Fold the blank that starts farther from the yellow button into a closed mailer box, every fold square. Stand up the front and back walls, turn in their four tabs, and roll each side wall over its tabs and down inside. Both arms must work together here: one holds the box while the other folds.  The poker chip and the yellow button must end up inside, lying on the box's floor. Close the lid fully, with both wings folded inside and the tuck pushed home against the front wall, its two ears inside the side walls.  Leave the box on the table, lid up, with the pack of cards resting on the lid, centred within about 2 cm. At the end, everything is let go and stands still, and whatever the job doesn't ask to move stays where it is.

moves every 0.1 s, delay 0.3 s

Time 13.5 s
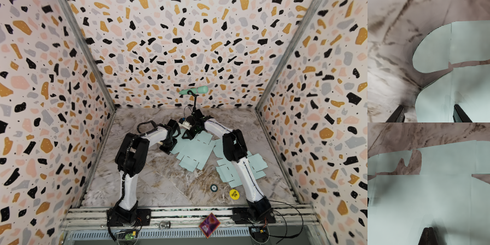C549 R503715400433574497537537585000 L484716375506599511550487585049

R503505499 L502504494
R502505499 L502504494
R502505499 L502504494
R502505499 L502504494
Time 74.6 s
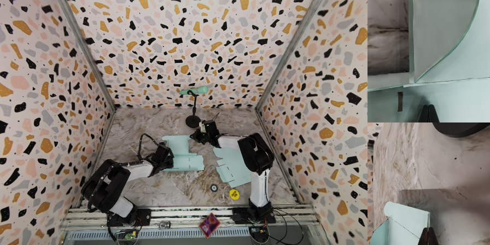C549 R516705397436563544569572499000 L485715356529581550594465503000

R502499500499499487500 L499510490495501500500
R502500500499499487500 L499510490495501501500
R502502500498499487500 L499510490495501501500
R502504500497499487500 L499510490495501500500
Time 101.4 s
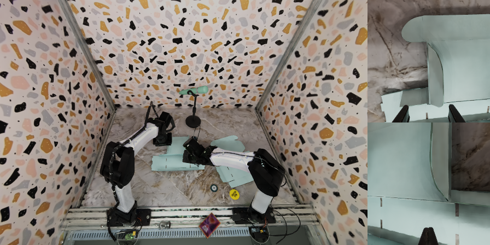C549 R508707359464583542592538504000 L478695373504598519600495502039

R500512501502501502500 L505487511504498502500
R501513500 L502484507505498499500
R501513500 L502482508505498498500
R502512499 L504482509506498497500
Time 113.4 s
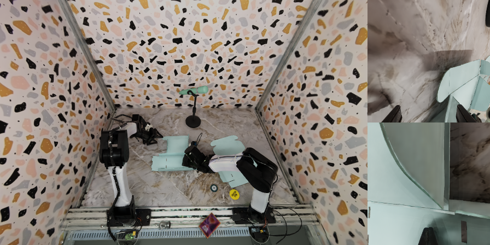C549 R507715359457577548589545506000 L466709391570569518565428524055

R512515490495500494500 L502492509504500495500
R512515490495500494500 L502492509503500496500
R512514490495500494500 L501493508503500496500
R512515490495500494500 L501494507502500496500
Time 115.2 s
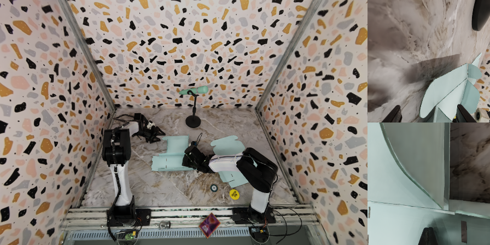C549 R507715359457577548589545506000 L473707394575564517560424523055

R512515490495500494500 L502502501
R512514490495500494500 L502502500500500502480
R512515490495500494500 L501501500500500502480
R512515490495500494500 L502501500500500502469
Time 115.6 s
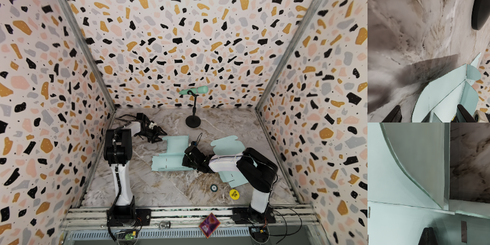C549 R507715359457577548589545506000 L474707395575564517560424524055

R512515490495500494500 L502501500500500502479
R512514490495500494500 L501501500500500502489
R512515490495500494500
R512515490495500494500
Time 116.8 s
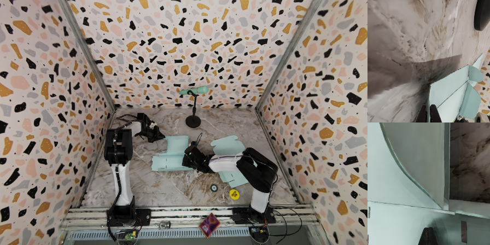C549 R507715359457577548589545506000 L474708395573566517561425524003

R512515490495500494500 L500497500499504515500
R512515490495500494500 L501497500499506521500
R512515490495500494500 L500502495498507525500
R512515490495500494500 L498507493496507527500
R512515490495500494500 L497509493496507527500
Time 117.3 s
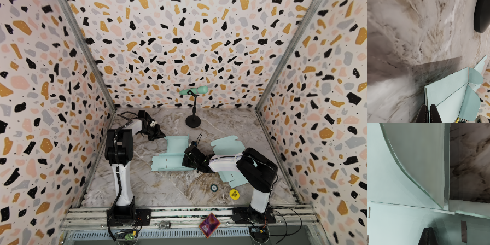C549 R507715359457577548589545506000 L475705397567573517569431522003

R512515490495500494500 L496510492496506527500
R512515490495500494500 L495511492496506527500
R512515490495500494500 L494510492496506527500
R512515490495500494500 L493511492495506526500
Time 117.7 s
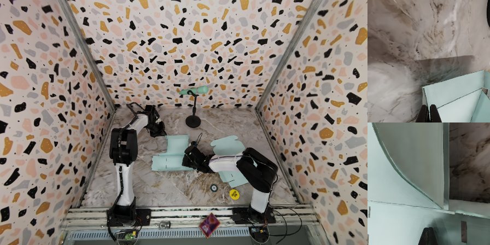C549 R507715359457577548589546506000 L476703397547587513586451517003

R512515490496500494500 L493511492495505525500
R512515490496500494500 L492510492495505525500
R512515490495500494500 L491510492495505524500
R512515490495500494500 L490509492495504523500
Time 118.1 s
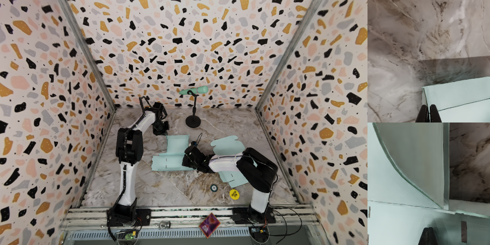C549 R507715359457577548589546506000 L477703397526596510596473512003

R512515490495500494500 L490509492495503520500
R512515490496500494500 L489509492495502517500
R512515490496500494500 L489509492495501513500
R512515490495500494500 L489508492496501509500
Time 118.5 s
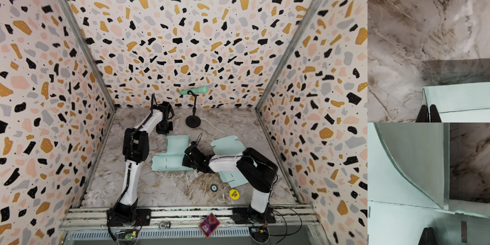C549 R507715359457577548589546506000 L478704397508599509599492507003

R512515490495500494500 L490508493496500507500
R512514490495500494500 L491507494497500505500
R512514490495500494500 L492507494497500504500
R512515490495500494500 L493507495497500504500
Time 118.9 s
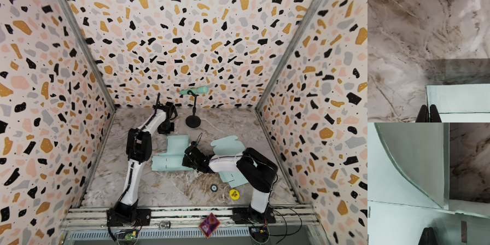C549 R507715359457577548589546506000 L478704397500600508600499505003

R512515490495500494500 L494507495497500503500
R512515490495500494500 L495507495497500502500
R512515490495500494500 L497506496497500501500
R512515490495500494500 L497505497
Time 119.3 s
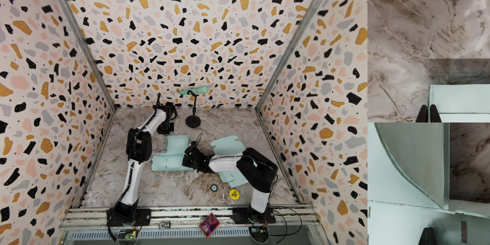C549 R507715359457577548589546506000 L477704396498600507600501506003

R512515490495500494500 L498504498
R512515490495500494500 L499502498
R512515490495500494500
R512515490495500494500
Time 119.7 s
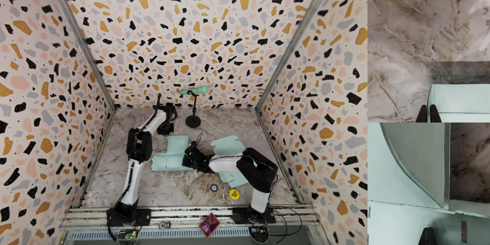C549 R507715359457577548589546506000 L476706396498600506600502506003

R512515490495500494500
R512515490495500494500
R512514490495500494500
R512514490495500494500
R512515490495500494500 L500499499500500500521
R512515490495500494500 L499499499500500500521
R512515490495500494500 L500499501501500500511
R512515490495500494500 L502497504
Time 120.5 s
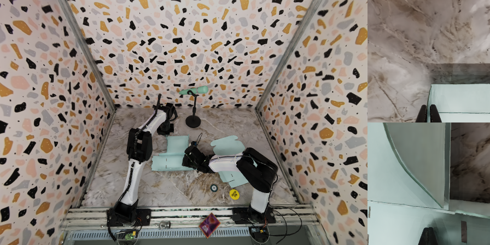C549 R507715359457577548589546506000 L476706396497600505600503505012

R512515490495500494500 L502497505
R512515490495500494500 L502497505
R512514490495500494500 L501497504
R512515490495500494500 L501497503
R512515490495500494500 L501497503
R512515490495500494500 L501497503
R512515490495500494500 L501497502
R512515490495500494500 L500497502
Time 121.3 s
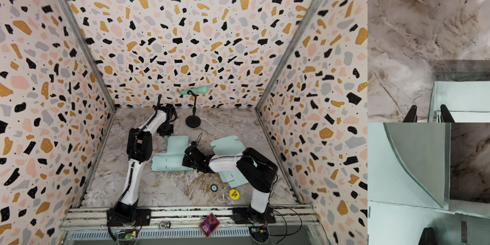C549 R507715359457577548589546506000 L476706395497600503600503505023

R512515490495500494500 L500497501
R512515490495500494500 L500497501
R512515490495500494500 L501497501
R512515490495500494500 L500497500
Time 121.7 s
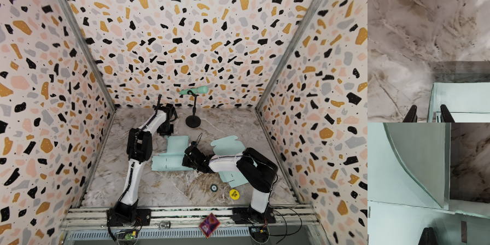C549 R507715359457577548589546506000 L476706395497600504600503505023

R512515490495500494500 L500497501
R512515490495500494500 L500497501
R512515490495500494500 L501497500
R512515490495500494500 L501497500
R512515490495500494500 L500497501
R512515490495500494500 L500498501
R512515490495500494500 L500498501
R512515490495500494500 L500498500
R512514490495500494500 L500498500
R512515490495500494500 L500498501
R512515490495500494500 L500498500
R512515490495500494500 L500498500
R512515490495500494500 L500498500
R512515490495500494500
R512514490495500494500
R512515490495500494500
R512515490495500494500
R512515490495500494500
R512515490495500494500 L501502500
R512515490495500494500 L502503500499500502500
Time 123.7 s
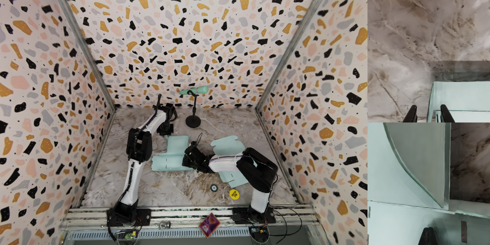C549 R507715359457577548589546506000 L476706395497600505600503505023

R512515490495500494500 L503504500
R512515490495500494500 L504505501499500503500
R512515490495500494500 L504507499498500503500
R512514490495500494500 L503509497497499502500
R512515490495500494500 L501513496496499502489
R512515490495500494500 L499514496496499502489
R512515490495500494500 L499514496496499502493
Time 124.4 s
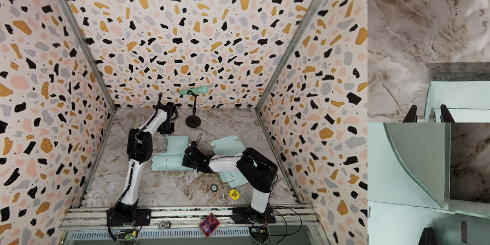C549 R507715359457577548589546506000 L477703397496600508600504504021

R512515490495500494500 L499514496496499502500
R512515490495500494500 L500514496496499501500
R512515490495500494500 L500514496496499501500
R512515490495500494500 L500512497497500501493
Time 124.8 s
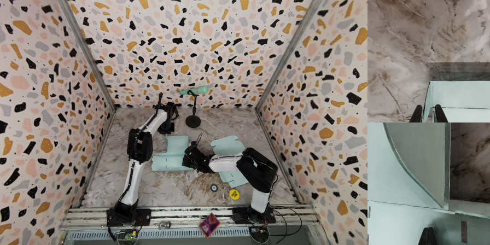C549 R507715359457577548589546506000 L477703396495600508600504505013

R512515490495500494500 L500508498498500501493
R512515490495500494500 L501503499
R512515490495500494500 L500501499
R512515490495500494500
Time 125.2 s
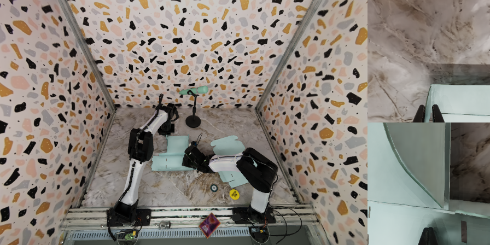C549 R507715359457577548589546506000 L477707396494600505600505505003

R512515490495500494500
R512515490495500494500
R512515490495500494500
R512515490495500494500 L499500499499500500522
R512515490495500494500 L499500499499500500522
R512515490495500494500 L499500499500500500512
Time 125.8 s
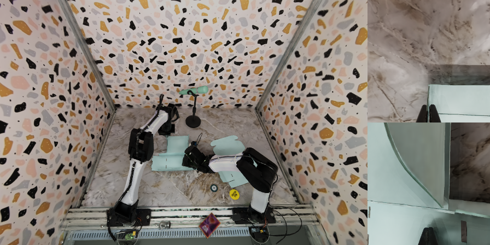C549 R507715359457577548589546506000 L477707396494600505600505505002

R512515490495500494500
R512515490495500494500
R512515490495500494500 L500498502
R512515490495500494500 L500497502
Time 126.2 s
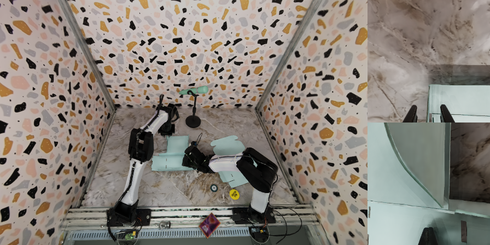C549 R507715359457577548589546506000 L477707395494600504600506505023

R512515490495500494500 L500497502
R512515490495500494500 L501497501
R512515490495500494500 L501497501
R512515490495500494500 L501497501
R512515490495500494500 L500497501
R512515490495500494500 L500497501
R512515490495500494500 L501497501
R512515490495500494500 L501497501
R512515490495500494500 L501498501
R512515490495500494500 L500498501
R512515490495500494500 L500498501
R512515490495500494500 L500498501
R512515490495500494500 L501498501
R512515490495500494500 L501498501
R512515490495500494500 L501498501
R512515490495500494500 L500498501
R512515490495500494500 L500498501
R512515490495500494500 L501498501
R512515490495500494500 L501498501
R512515490495500494500 L500498501
R512515490495500494500
R512515490495500494500
R512515490495500494500
R512515490495500494500 L501492500
R512515490495500494500 L501486500
R512514490496500494500 L500481500
R512515490495500494500 L499481497
R512515490495500494500 L497483493500500498500
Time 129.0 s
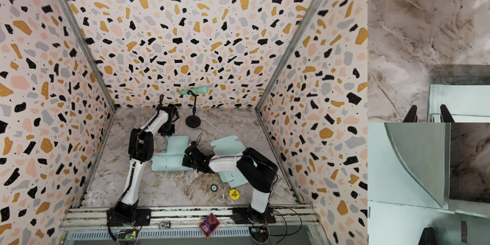C549 R507715359457577548589546506000 L478704397495600507600505506023

R512515490495500494500 L497485491503500496500
R512514490495500494500 L498484491506500494500
R512515490495500494500 L501476497511500492500
R512515490495500494500 L498464501511500492500
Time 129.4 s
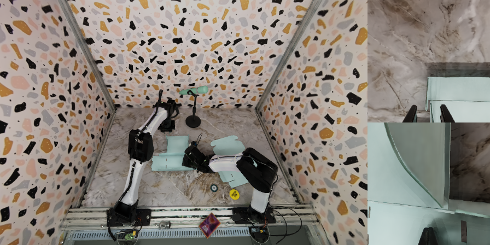C549 R507715359457577548589546506000 L477699396496600508600504506023

R512515490495500494500 L494458499508500493500
R512515490495500494500 L483471500503500491500
R512515490495500494500 L475485499499500489500
R512515490495500494500 L473499494497501489500
